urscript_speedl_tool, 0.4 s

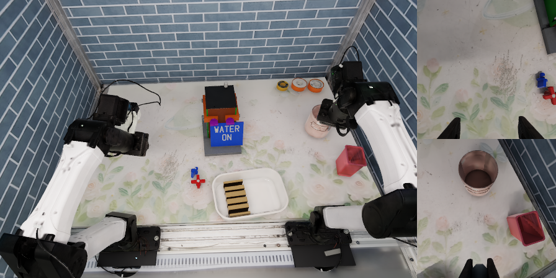R 376 588 472, 25 87 42, 91 -6 -42, 13. L -240 621 410, 8 89 46, 99 -1 -15, 60. Camera 836, -2 82 57, 100 2 0

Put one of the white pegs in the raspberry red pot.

speedl(in_tool([-0.043, 0.245, 0.147, -0.13, -0.08, 0.43]), a=5) # right
rq_move(255) # right
speedl(in_tool([0.000, 0.000, 0.000, 0.00, 0.00, 0.00]), a=5) # left
rq_move(90) # left
